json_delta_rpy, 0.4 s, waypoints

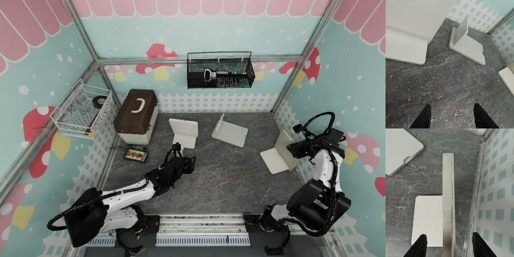R 314 -471 195, 65 2 -76, 25 -95 19, 50. L 272 59 145, 76 -47 -44, -25 -85 47, 49. Camera -125 45 883, 63 0 -78, 0 -100 0

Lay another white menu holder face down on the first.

{"right": {"position": {"x": 0.2, "y": -0.3, "z": -0.3}, "rotation": {"roll": 0.7, "pitch": -0.1, "yaw": -0.5}, "grip": 0.09}, "left": {"position": {"x": 0.5, "y": 0.5, "z": -0.3}, "rotation": {"roll": 0.0, "pitch": 0.1, "yaw": 0.0}, "grip": 0.54}}
